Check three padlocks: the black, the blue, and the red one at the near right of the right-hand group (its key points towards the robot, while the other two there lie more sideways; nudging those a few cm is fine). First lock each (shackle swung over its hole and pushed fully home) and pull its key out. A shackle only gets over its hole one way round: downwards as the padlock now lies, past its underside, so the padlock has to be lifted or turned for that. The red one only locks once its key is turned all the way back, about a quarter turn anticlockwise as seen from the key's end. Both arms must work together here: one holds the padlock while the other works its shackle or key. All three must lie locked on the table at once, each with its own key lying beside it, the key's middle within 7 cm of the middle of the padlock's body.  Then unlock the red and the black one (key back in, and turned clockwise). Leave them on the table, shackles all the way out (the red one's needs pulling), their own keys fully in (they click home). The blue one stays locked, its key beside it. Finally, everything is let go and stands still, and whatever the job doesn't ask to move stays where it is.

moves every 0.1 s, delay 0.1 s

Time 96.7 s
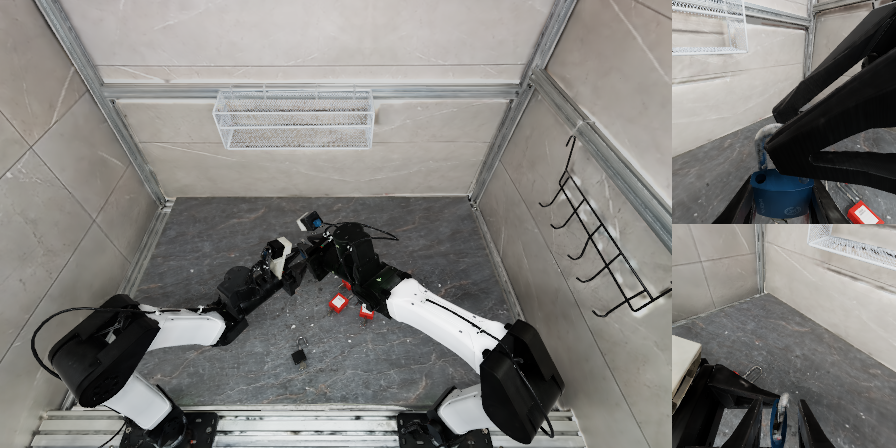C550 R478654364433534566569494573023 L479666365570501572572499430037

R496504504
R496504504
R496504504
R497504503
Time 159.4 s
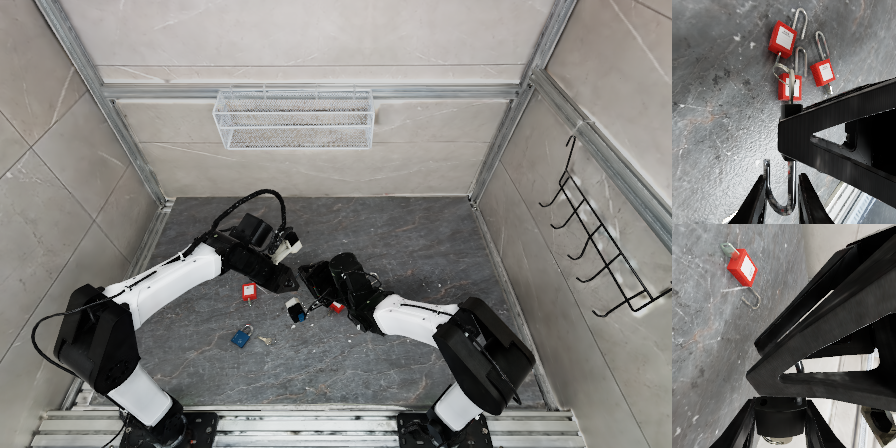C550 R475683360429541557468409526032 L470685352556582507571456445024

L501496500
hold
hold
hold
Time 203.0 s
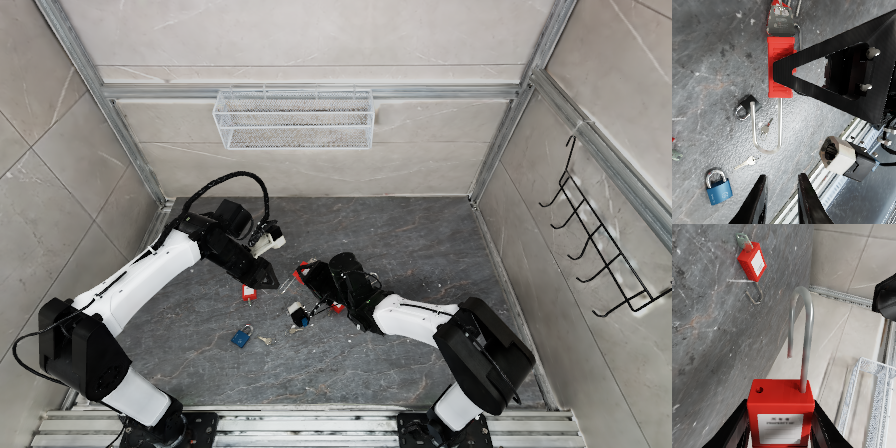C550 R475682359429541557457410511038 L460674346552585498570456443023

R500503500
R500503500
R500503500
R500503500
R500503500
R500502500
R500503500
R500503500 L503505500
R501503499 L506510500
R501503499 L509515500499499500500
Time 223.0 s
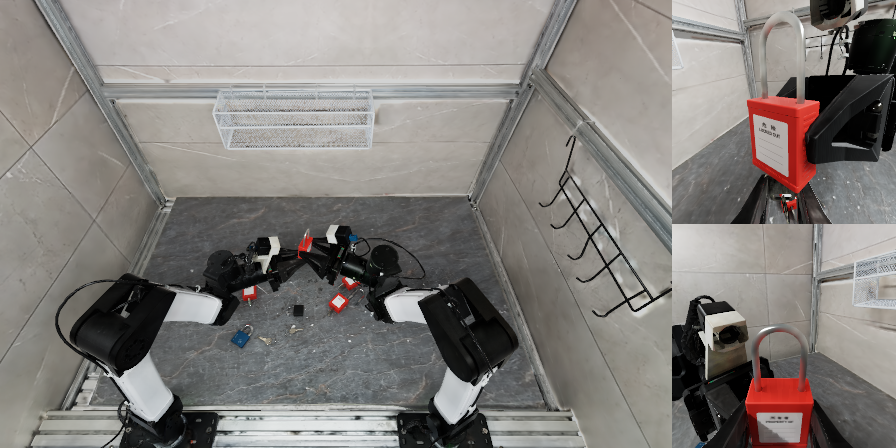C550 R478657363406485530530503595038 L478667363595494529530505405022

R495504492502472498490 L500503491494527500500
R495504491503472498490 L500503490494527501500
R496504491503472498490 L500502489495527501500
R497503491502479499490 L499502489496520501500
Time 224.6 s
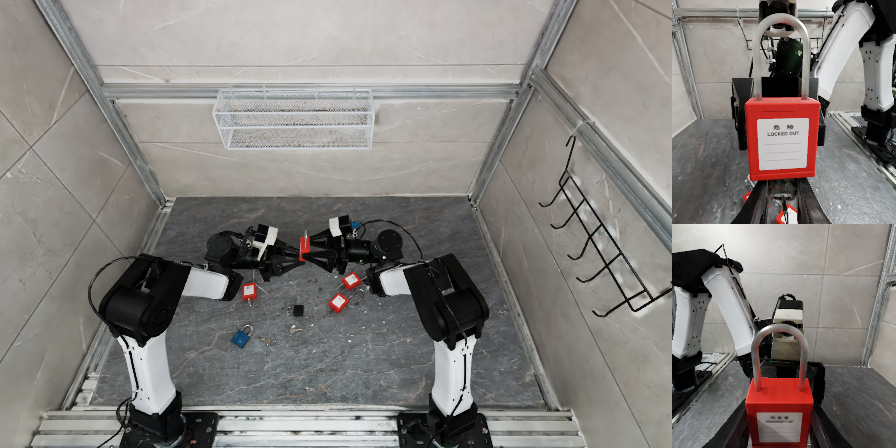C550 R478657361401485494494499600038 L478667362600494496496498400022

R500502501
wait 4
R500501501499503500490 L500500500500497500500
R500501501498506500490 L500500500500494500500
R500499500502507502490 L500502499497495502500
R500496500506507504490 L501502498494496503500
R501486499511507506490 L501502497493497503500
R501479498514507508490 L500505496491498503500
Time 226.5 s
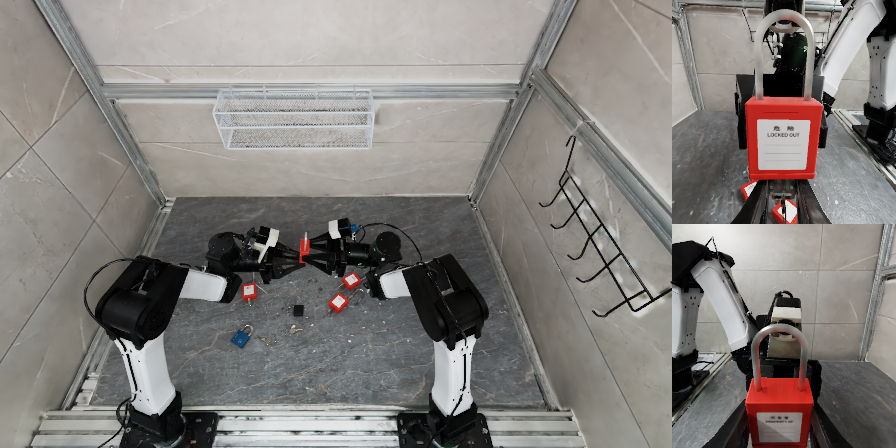C550 R478660362401486498497501600038 L478670362600497499499495400022

R505461498509505505490 L498521497497498501500
R505462498506504504490 L497521498499498500500
R505463498504503503490 L497517498501498500500
R505465498503502502490 L497513499503498499500
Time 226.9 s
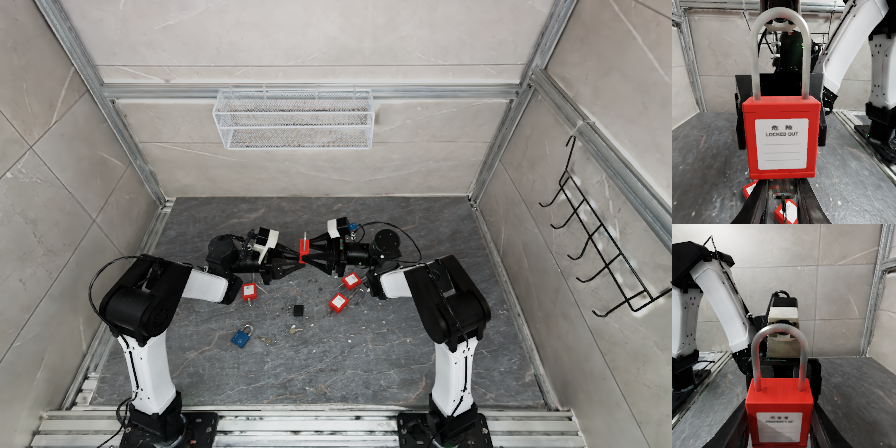C550 R477660362401488498497505600038 L478671362600495499499498400022

R505464498506502503490 L498513499
R505464497508503504490 L498512499
R505463497509503505490 L498512498
R505463498510503506490 L498512499
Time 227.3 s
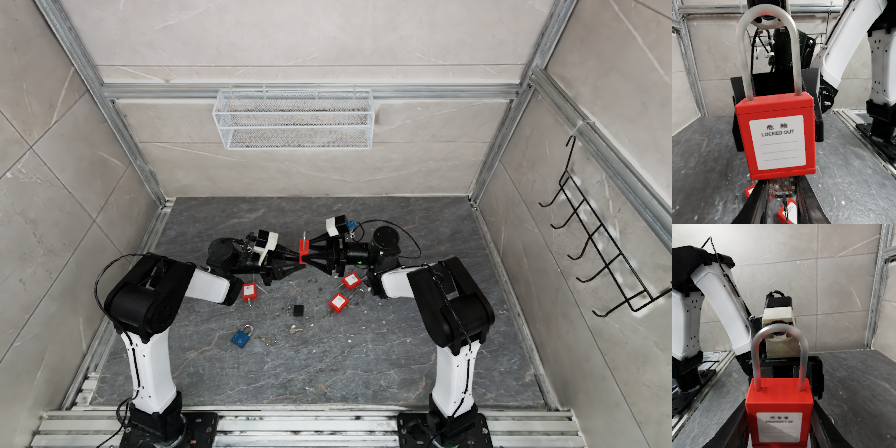C550 R477660362400490498497509600038 L478671362600494499499500400022

R505464498510503506490 L498512499
R505464498510503506490 L498512499
R504464498510503506490 L498512499
R504466498509503506490 L498513499497499502500
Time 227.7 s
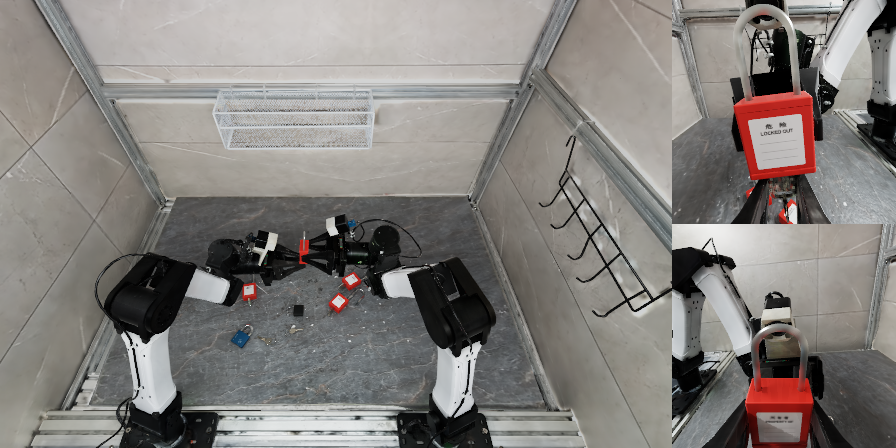C550 R478659361401490498497508600038 L478670361600493499499503400022

R503470499509503505490 L498515499495499502500
R502484501506502504490 L499512501495499502500
R499510506 L499503502
R497526509492502497490 L499497502
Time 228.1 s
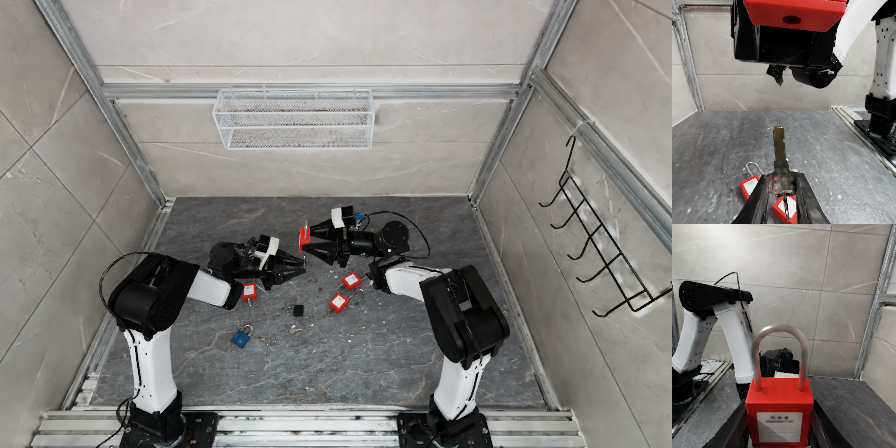C550 R479644358402482496497492600038 L478675361600495499499497400021

R497527509491502496490 L499495502
R498523507492502497490 L499495502
R499517504495501497490 L499495501
R499510502 L499495501
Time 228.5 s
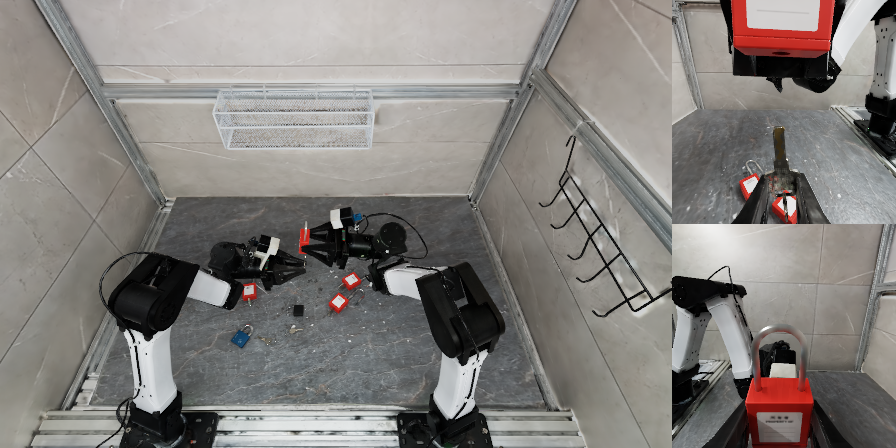C550 R478650361401484499499500600038 L478675361600496499499497400021

R500504500 L499495501
L499495501
L499495500
L500495500
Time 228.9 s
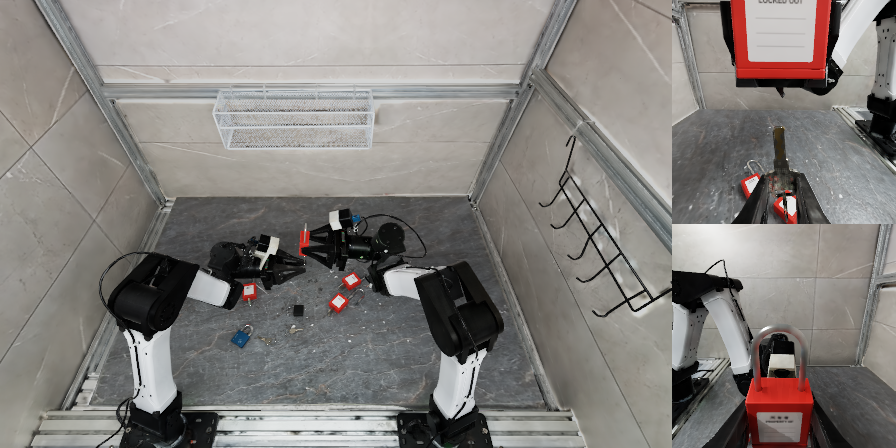C550 R478651361401486499499501600038 L477675361600495500500497400021

L500496499
R500498499 L500497499
hold
hold
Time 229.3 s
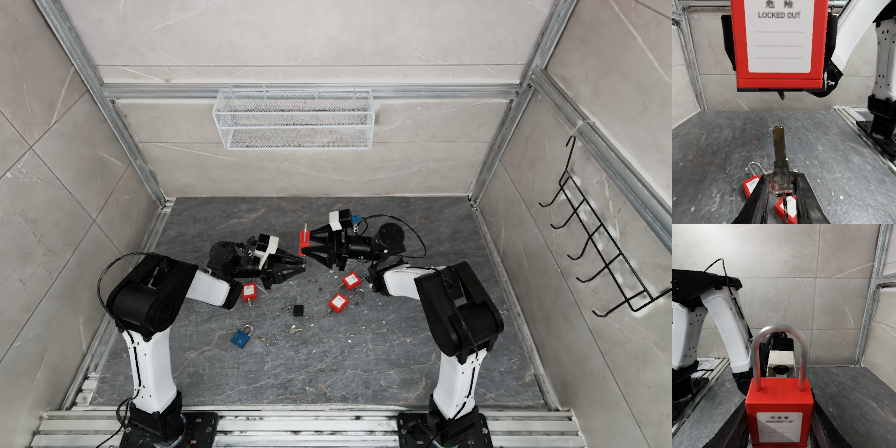C550 R478651361401486499499500600038 L477674361600495500500498400021

hold
R508498499 L494500504501498500500
R516497499 L488501508501496500500
R528500497500499496490 L477502517500493500500
R535501493501499493490 L469503522500490501500
R531498489502497492490 L472504520500491501500
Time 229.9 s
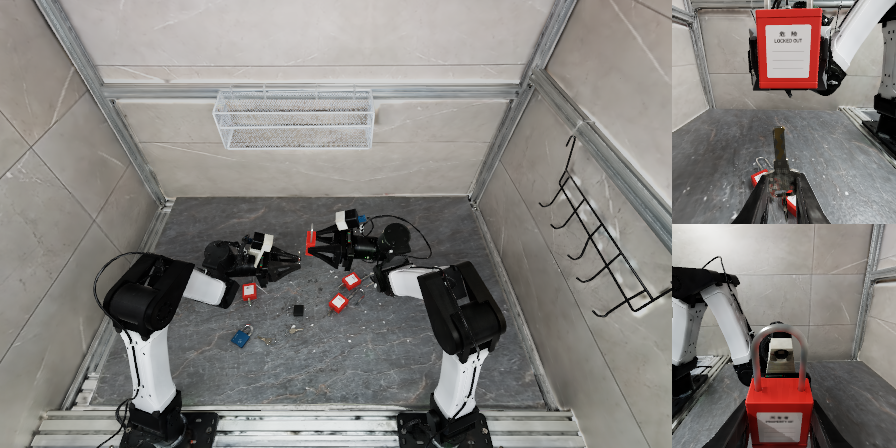C550 R485654363401489502502504600038 L471675366600495507507498400021

R520503482503496487490 L476508515498492508500
R510515478503494480490 L481511511495492514500
R506528477500495475490 L488513505492493519500
R505534478499496472490 L493521501488493523500
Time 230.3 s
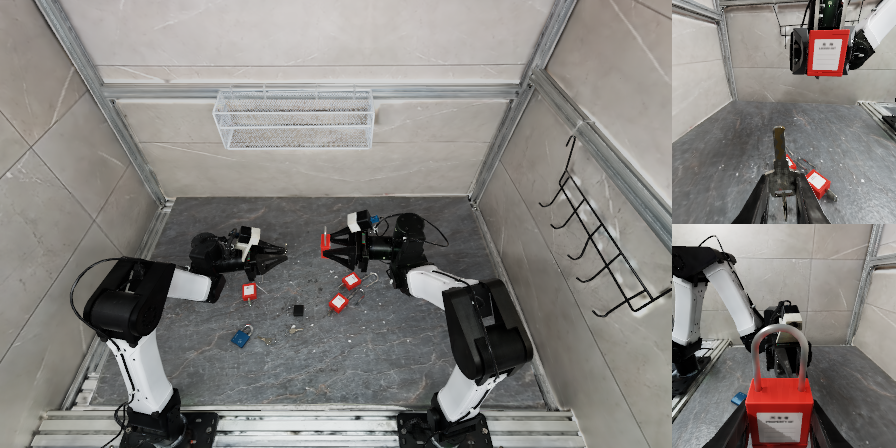C550 R491655360400502502502499600038 L463672370598503518517502402021

R506541476498497469490 L499531499484494525500
R508544472498497466490 L500536497482495527500
R509543467498497464490 L500535493482495527500
R510540465499496465490 L501531489483496527500
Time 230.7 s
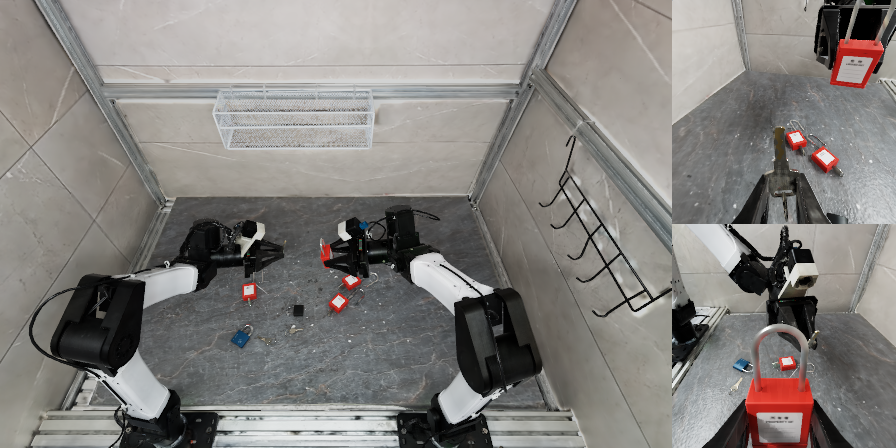C550 R491666358404529503504500600038 L462677372593528525527497404021

R511536466499496466490 L501527488484496527500
R511532470499497469490 L500523489485496527500
R510527475500498471490 L499520489486496526500
R510523479501499472490 L498519489486496526500
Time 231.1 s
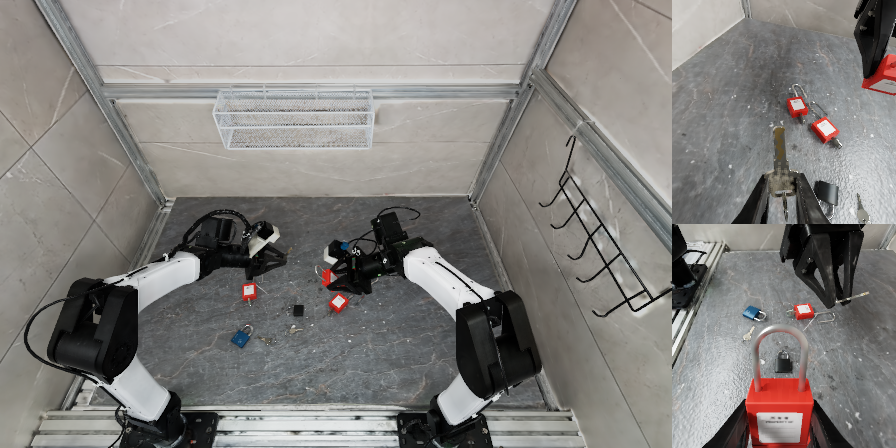C550 R493680349420560499501502600038 L462683370581554525533493406021

R509520482502499473490 L497518488486495526500
R509519484502500474490 L498517489486495526500
R509519485502500474490 L497519489486495526500
R509520485501501474490 L496522489484494526500
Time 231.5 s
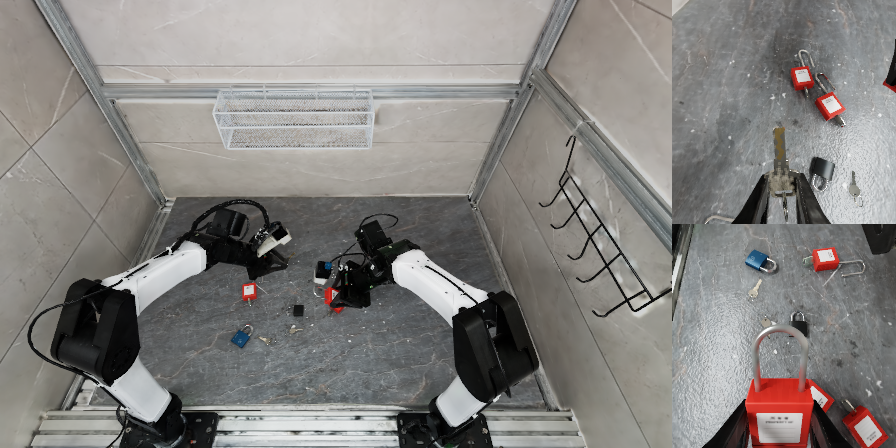C550 R495689343440580499499501600038 L462684369564573524539495408021

R509521486501501473490 L495527489483493526500
R509523487500503473490 L495528488482493527500
R510527487499504473490 L494527487482492527500
R511529487498504472490 L494525487483492527500
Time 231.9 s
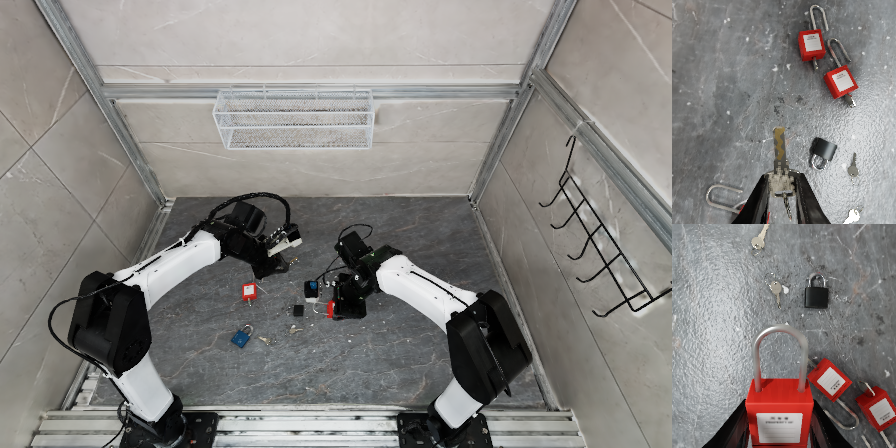C550 R497697338464593500497498600038 L462688368543589518545497411021

R511527487498504473490 L492524486483491527500
R510525488499504475490 L492524485483491527500
R509525491499505480490 L491522485484492525500
R508524493499505484490 L491520484485493522500
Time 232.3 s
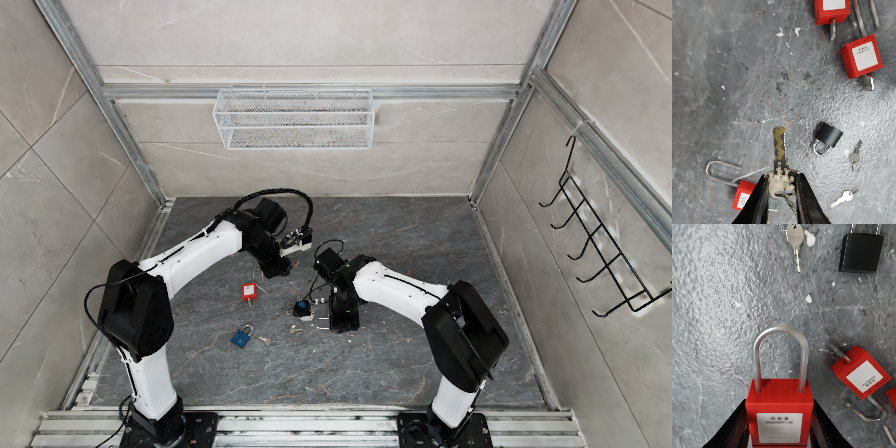C550 R499706334489599500496499600038 L462692367520597512550500414021

R507522495499504488490 L491517484487493519500
R505520496499504492490 L492514486489494515500
R503518495499503496490 L494512487490496512500
R503517495498502497490 L496512488491497509500
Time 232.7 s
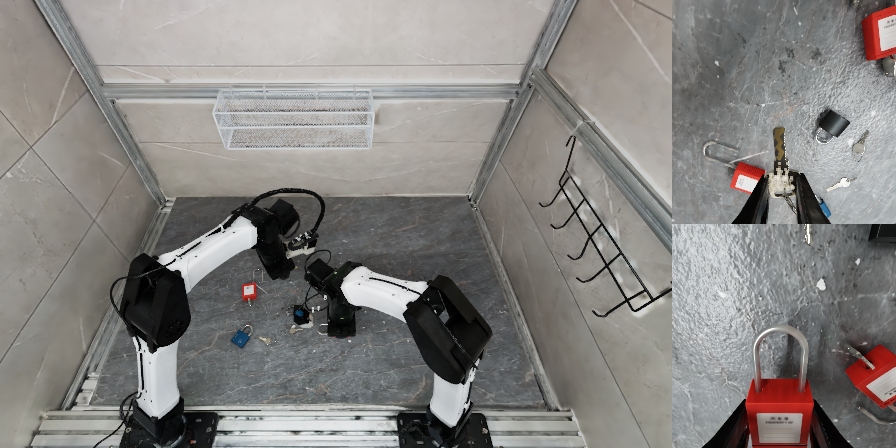C550 R500712334498600502498498600038 L460694366506600507554503416021

R502516494497502498490 L497512489491497508500
R501514494497502498490 L498512489492498507500
R501513493497501499490 L500511490492498506500
R502513493496501499490 L500510490493498504500
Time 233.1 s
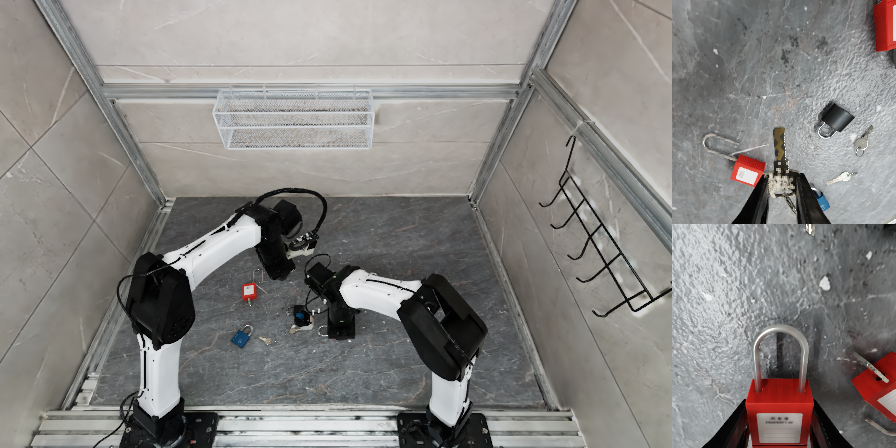C550 R500715335499600503499497600038 L459695365502600505555504416021

R502514492496501499490 L501509490493498504500
R502511492496501499490 L501510490493499503500
R502508492496501499490 L501509492494499503500
R502505493496501499490 L501506494496500502500
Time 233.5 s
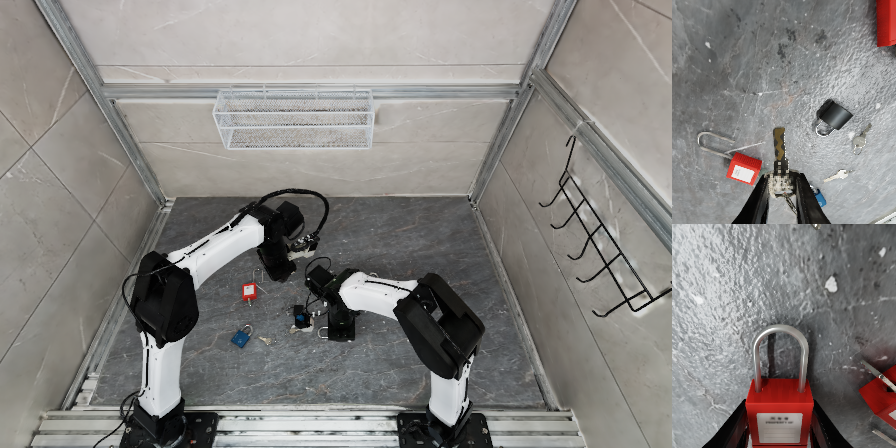C550 R500718335499600503499497600038 L460697364499600501555502417021

R502505493496501499490 L500501497
R502505493496501498490 L501499499
R502505492496501498490
R502504493497501498490
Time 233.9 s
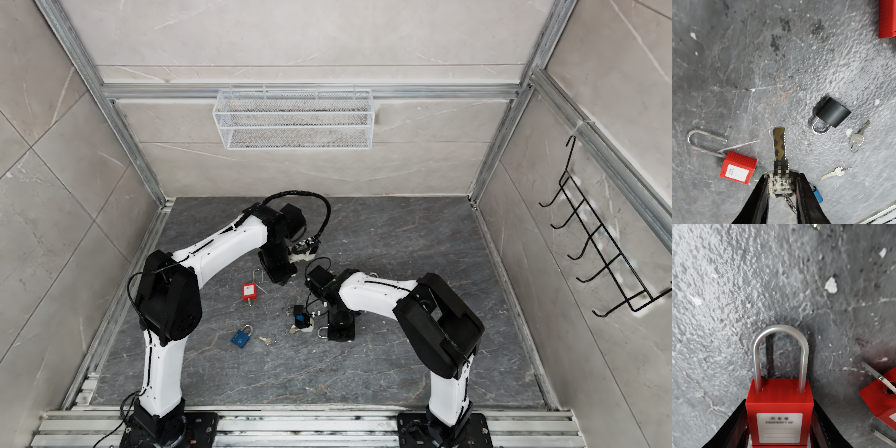C550 R500719335499600502499498600038 L459697363498600499556501417021

R501502494
R501501495
R501501495
R501501495
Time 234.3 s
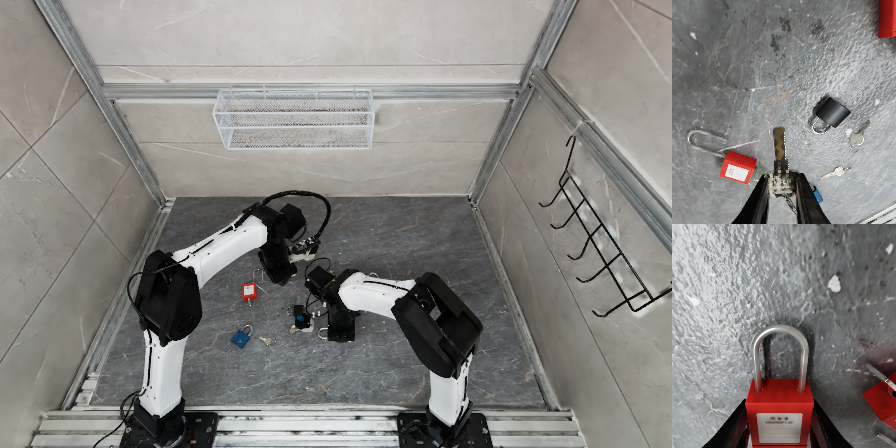C550 R500719334499600502500498600038 L460697363498600499556501417021

R501501497
R500500499500500500490
R500500499500500500515
R500500499499500500515
R501500499499500500514
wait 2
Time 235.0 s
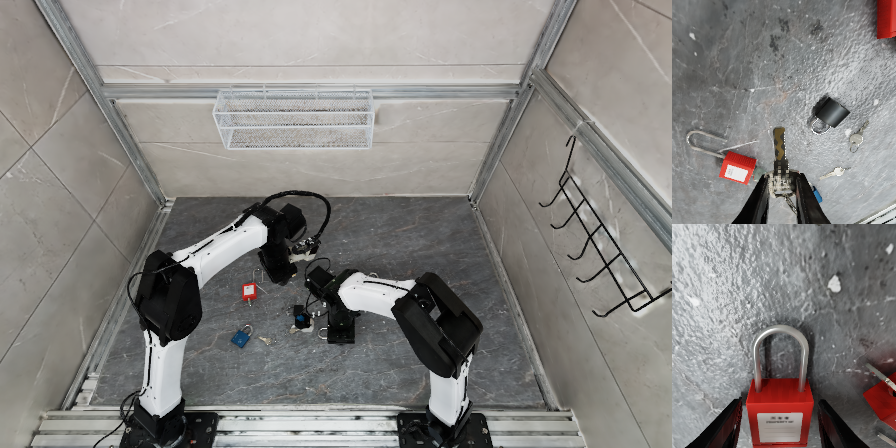C550 R500719334499600502500498600052 L460697363498600499556500417021

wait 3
R500493499
R500485499
R505472501500502500500
R508459506501505501500
R508457507502506502500
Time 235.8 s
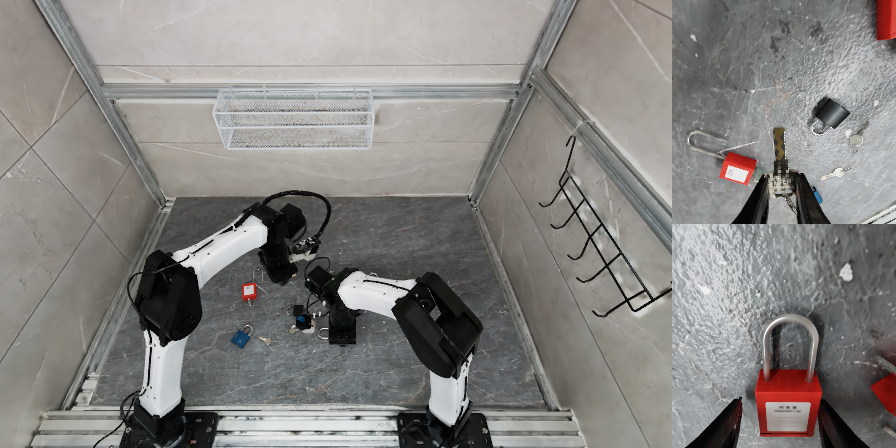C550 R502716333502600499500501600052 L460697363498600499556501417021

R518458511503511503500
R529464512502516502500
R532471511501517501500
R534475513501519502500 L503501495500501500500
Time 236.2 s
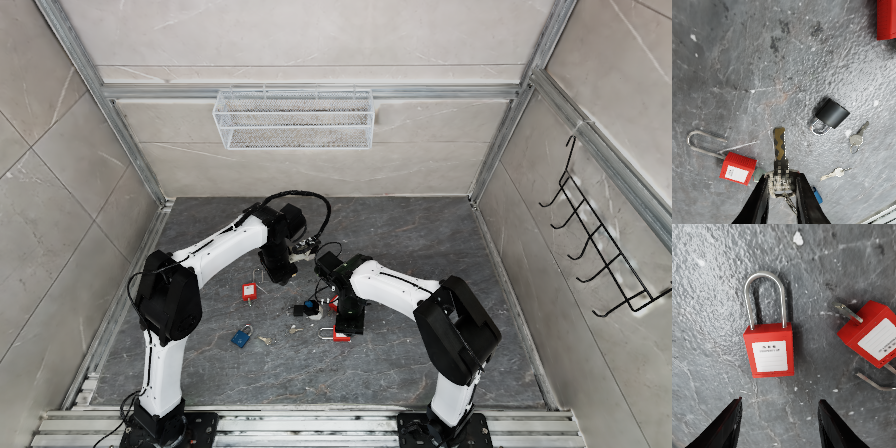C550 R510706337501600500514500599052 L460697363498600499556501417021

R535479513501519502500 L507502490500503500500
R529482512502517502500 L508502488500503500500
R530486512502517502500 L513505478499506500500
R532490511502518502500 L518504471500509500500
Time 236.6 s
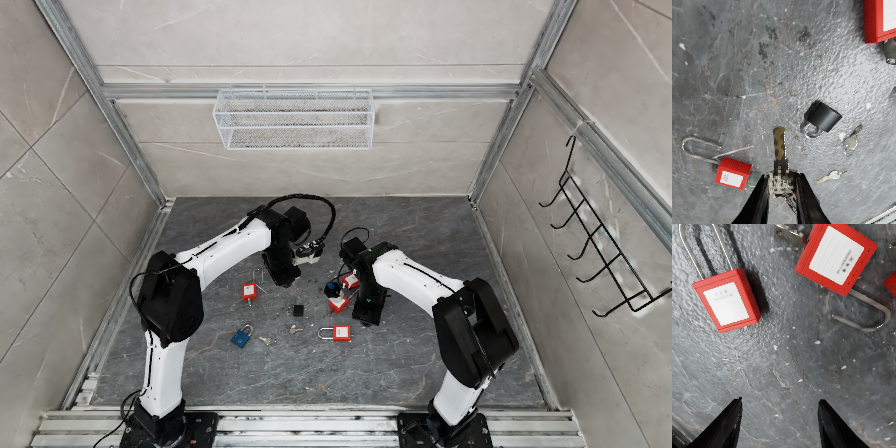C550 R521703342501600500533500594052 L463699360498600499552500415021

R529492510502516502500 L518502471500509499500
R530495509502516501500 L521498470502510498500
R528497509502516501500 L521497470502510498500
R529500510502516501500 L522499467502510498500
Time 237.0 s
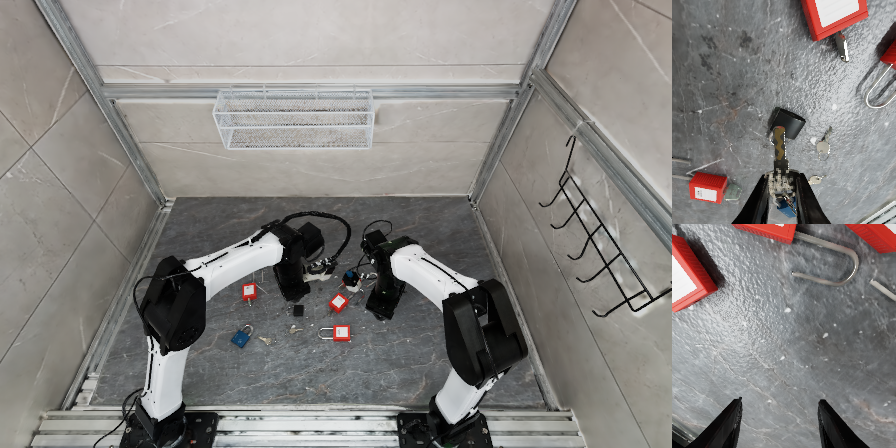C550 R530703345501600499549501587052 L471701350498600498542499409021

R521498509503512502500 L516498476502507499500
R519499510503511502500 L516500476501507499500
R518501510504511502500 L517500475501507499500
R521503512503513502500 L520502469501509499500
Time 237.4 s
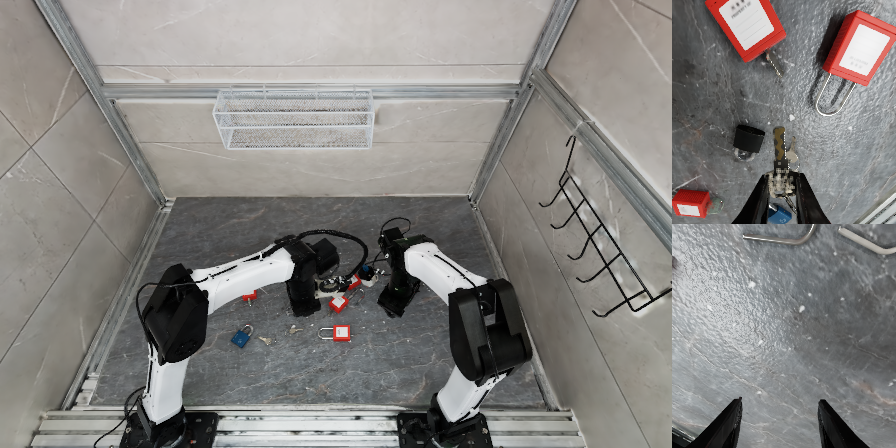C550 R538704347501600498560501580052 L478703342498600499531500405021

R517502510503510501500 L515500474501507499500
R511501509503508501500 L515500474501507499500
R508502507502506501500 L516500474501507499500
R509503507502506501500 L519502470501508499500
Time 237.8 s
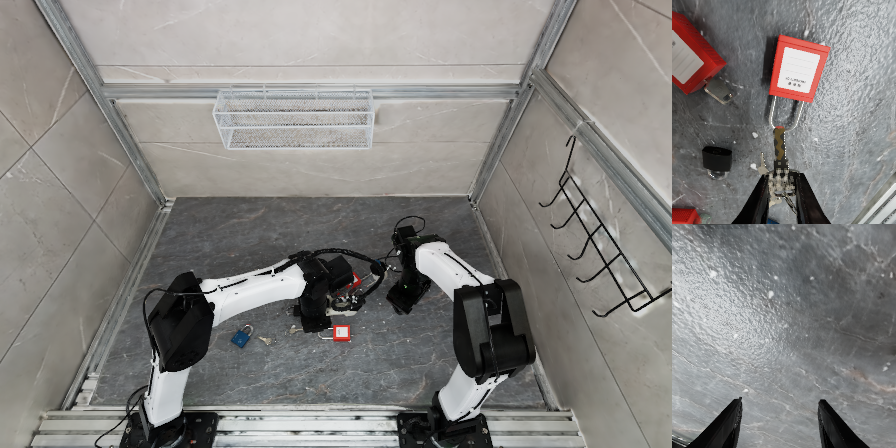C550 R543705349501600499567500574052 L485704333498600499520500402021

R506503505502505501500 L522504465501510499500
R504503504501503501500 L523506464500510500500
R500502503 L517507472500508501500
R500501503 L514516477500506501500
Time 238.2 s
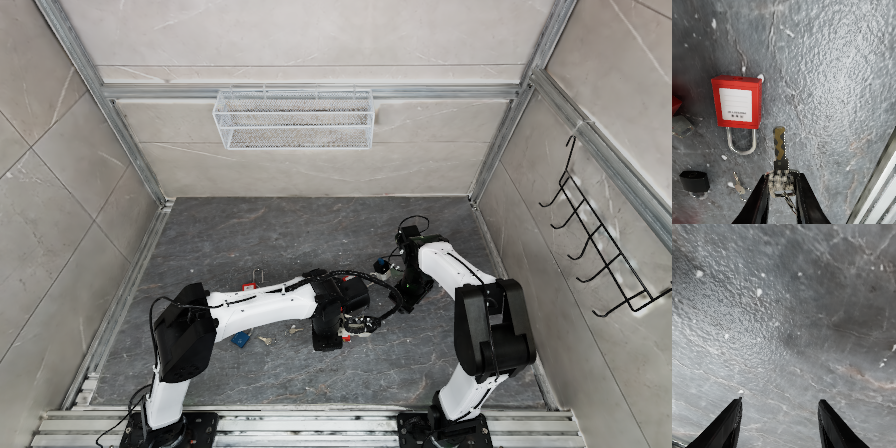C550 R545705350500600500569500572052 L494704321500600501506500400021

R500501503 L514523481500505501500
R500500503 L510523487500503501500
R500500503 L503527494
L498528500
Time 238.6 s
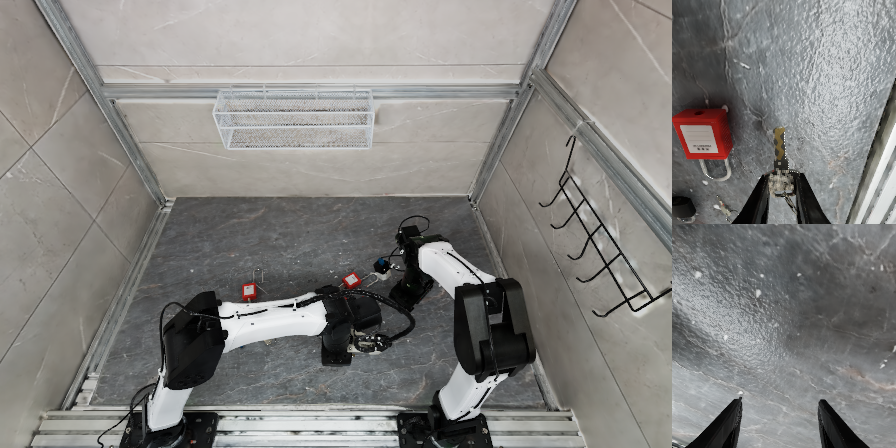C550 R545706350500600500570500572052 L499709316501600501500501400021

L496529503499498503500
L495523503499498503500
L495520505
L494517506
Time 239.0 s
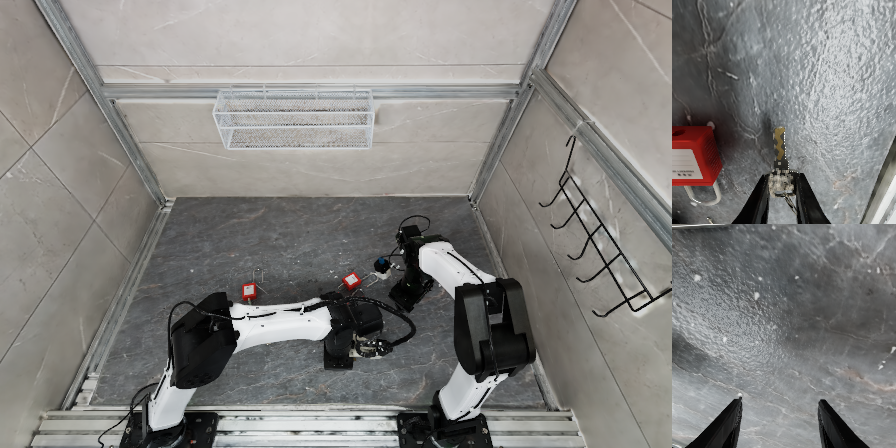C550 R545706350500600500570500571052 L499714316501600501500501400021

L494517507
L493518508
L492516507499499503500
L492515508
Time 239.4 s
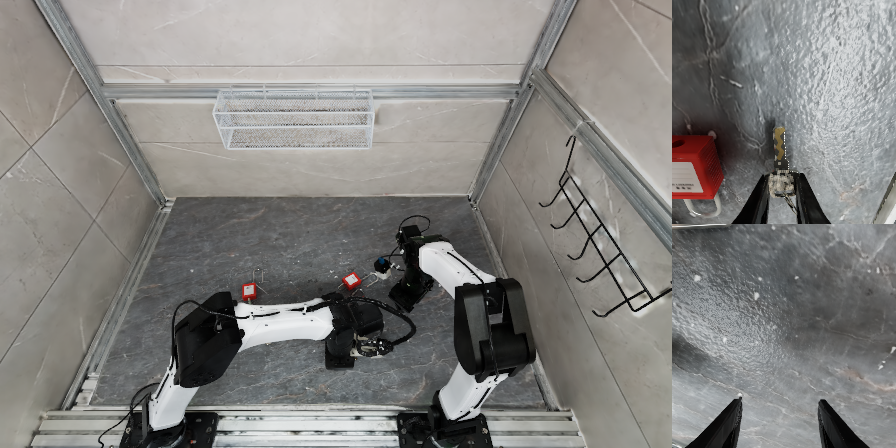C550 R545706350500600500570500571052 L500716317501600501501501400021

L492514508
L492514508
L492513506
L492511504
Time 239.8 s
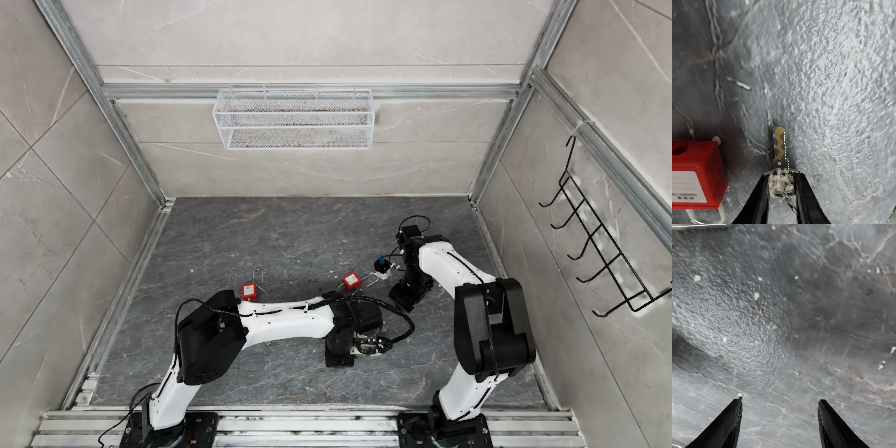C550 R545706350500600500570500571052 L500718319501600501501501400021

L493509503
L492509503
L492509503
L492509502
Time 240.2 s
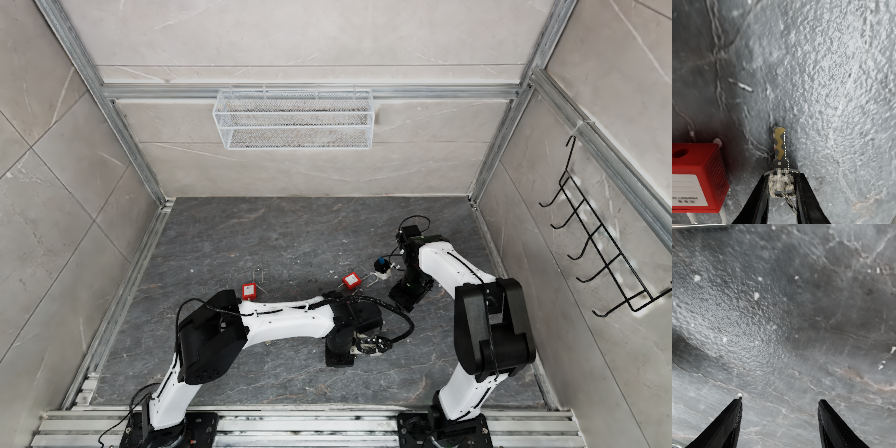C550 R545706350500600500570500571052 L500718319501600501501501400021

L492508502
L494506500
L497503500
L497503499
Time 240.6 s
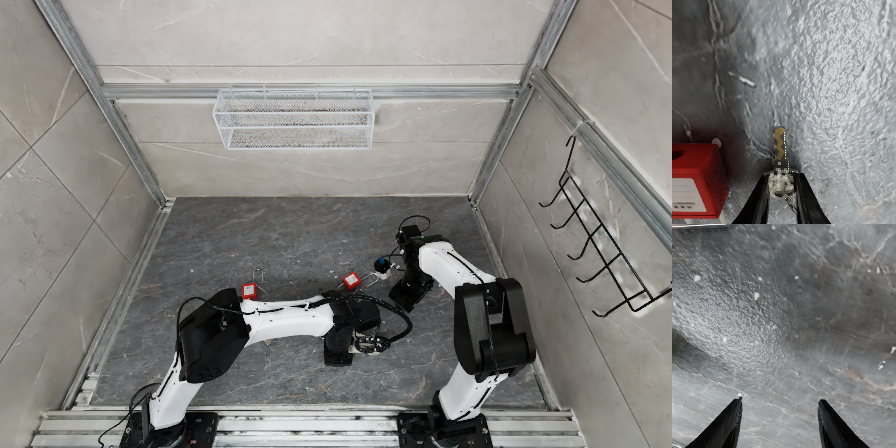C550 R545706350500600500570500571052 L499719320500600500501500400021

L497503499
L497503500
L497503500
L497503499
L497503499
L497503499
L499501500500500500500
L501500500
L501499500500500500517
L501499500500500500517
L501498500500500500511
L502496501
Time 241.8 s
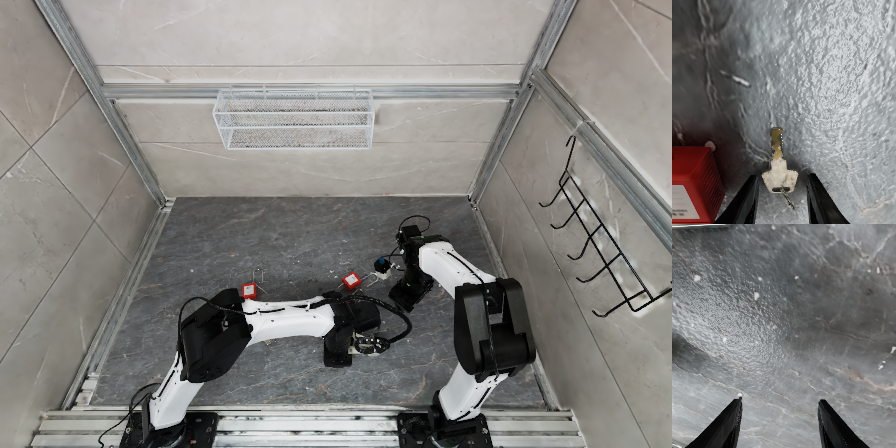C550 R545706350500600500570500571052 L499720320500600499501499400037

L502496502
L502496502
L502496502
L502496502
L502490502
L502483502
L502468507501500499521
L504453512502500498521
L509455522502500497512
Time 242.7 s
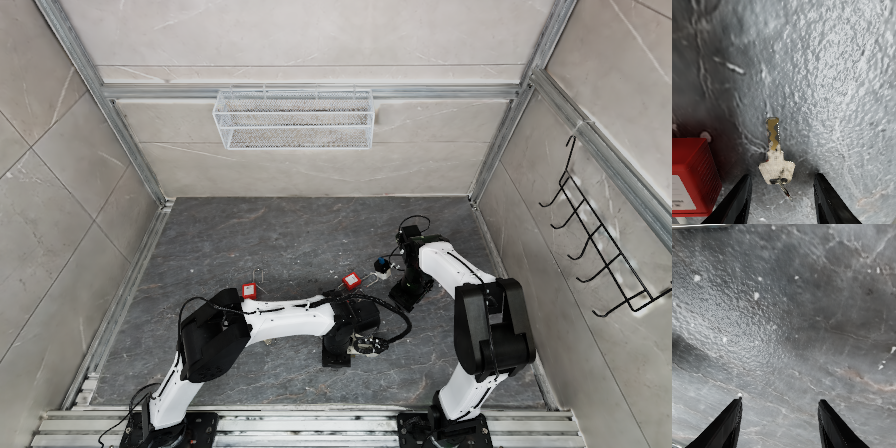C550 R545706350500600500570500571052 L497717320497600498501498400057

L509463525502500497500
L505475523
L502486518
L502489514
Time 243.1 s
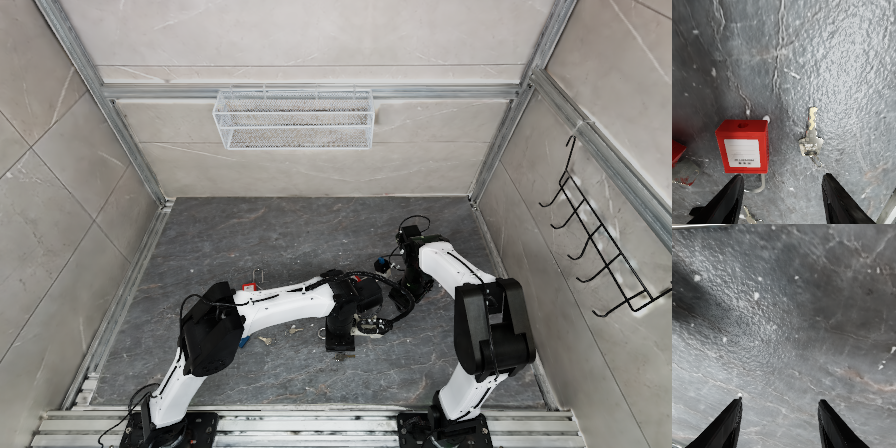C550 R545706350500600500570500571052 L499711328498600499502499400058

L505487511
L507484511502501497500
L508484511503501497500
L509485512503501497500
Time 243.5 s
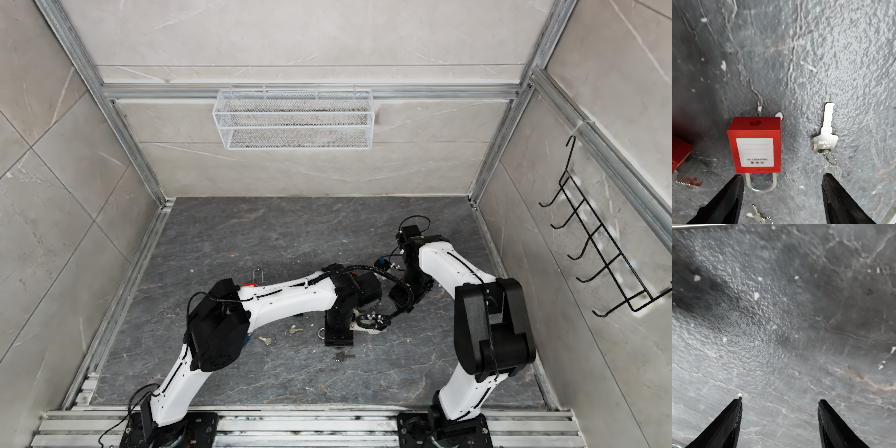C550 R545706350500600500570500571052 L499711330497600498502498400058

L508487512503500497500
L507487511502500497500
L506486509502500497500
L507486507503500497500
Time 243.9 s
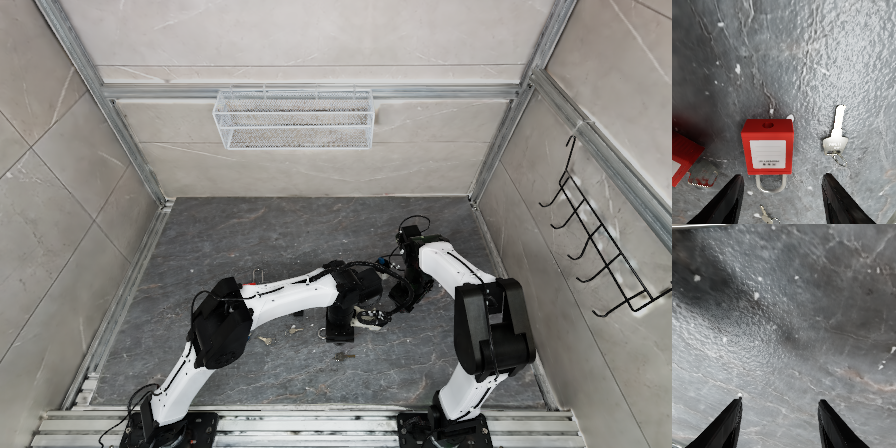C550 R545706350500600500570500571052 L499711333496600498502498400058

L507485504503501497500
L508486504503501497500
L508486504502501496500
L508486504502501496500
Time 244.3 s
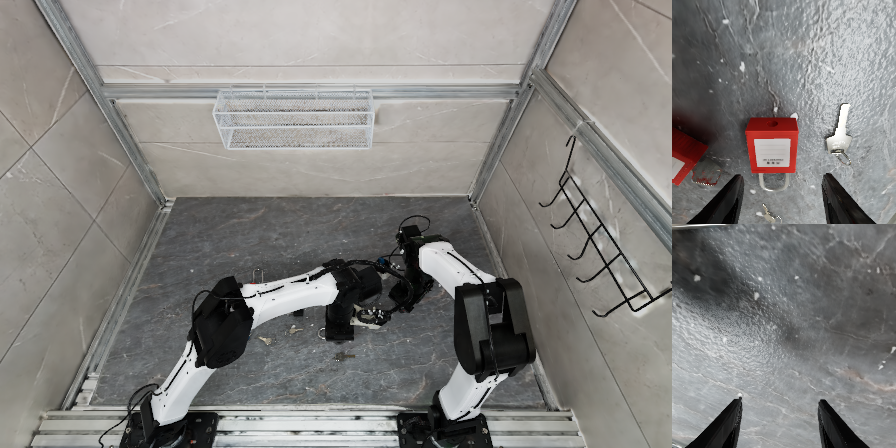C550 R545706350500600500570500571052 L499710333496600499502499400058

L507488503502500497500
L504491501
L502493500
L501496499
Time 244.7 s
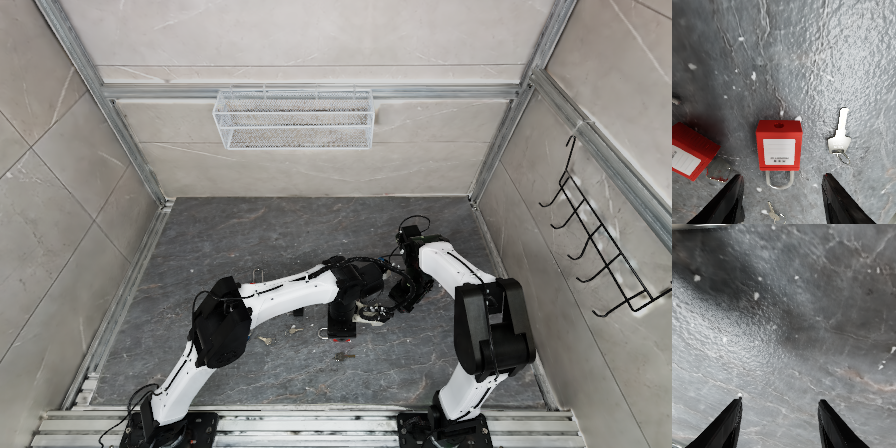C550 R545706350500600500570500571052 L501709334498600500501500400058

L501496500
L501496500
L501496501
L501496501
L501496501
L501497500
L501497500
L501497500
L500497501
L500497501
L500497500
L501497500
L500498500
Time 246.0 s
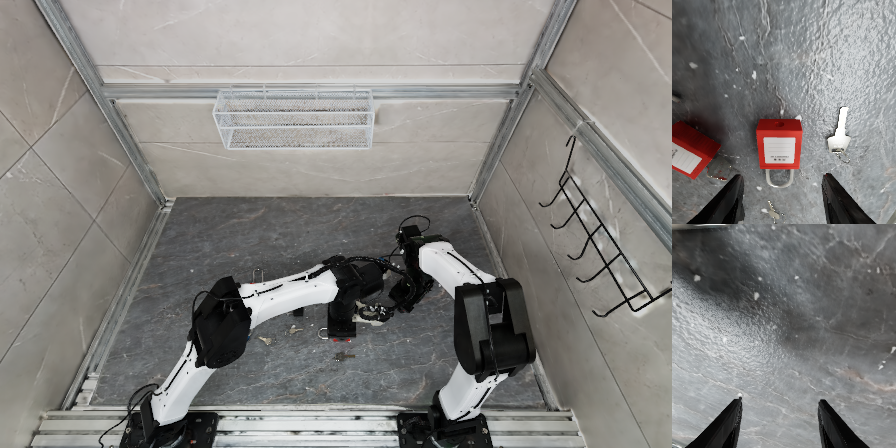C550 R545706350500600500570500571052 L501708334499600500502500400058

hold
hold
hold
hold
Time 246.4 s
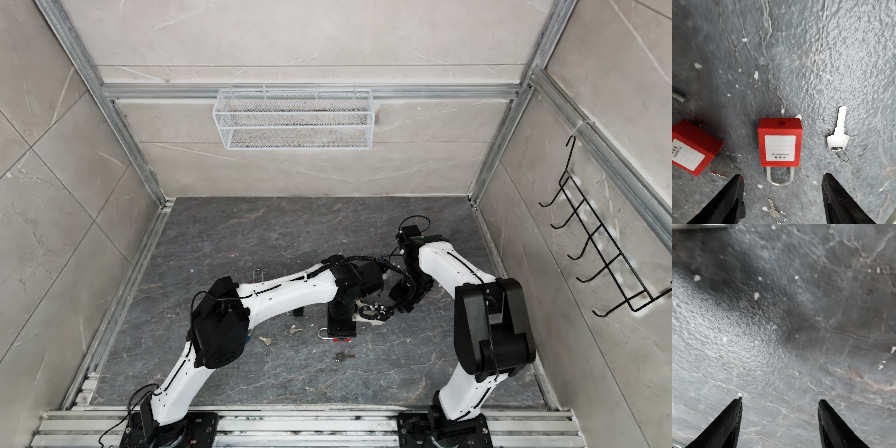C550 R545706350500600500570500571052 L501707334499600500502500400058

hold
L499509501
L498516503500501500500
L498523502
L498524501
L500522502
L501520503
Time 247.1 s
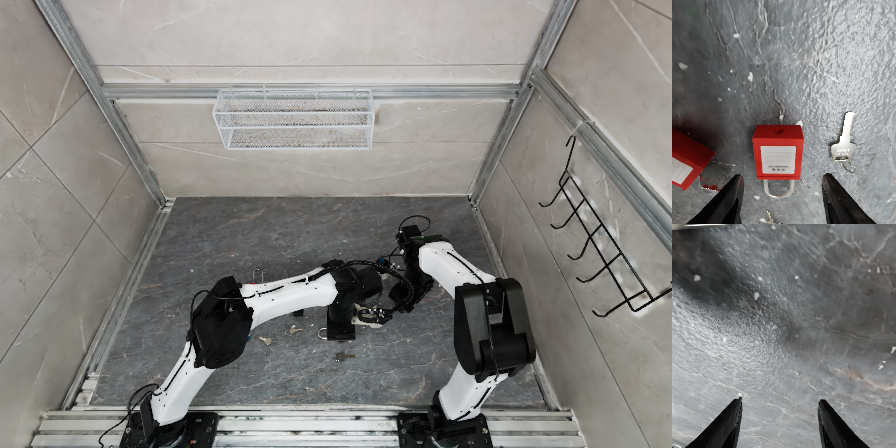C550 R545706350500600500570500571052 L500712334499600501502501400058

L500520502
L498519501
L497520500
L497521500499502502500
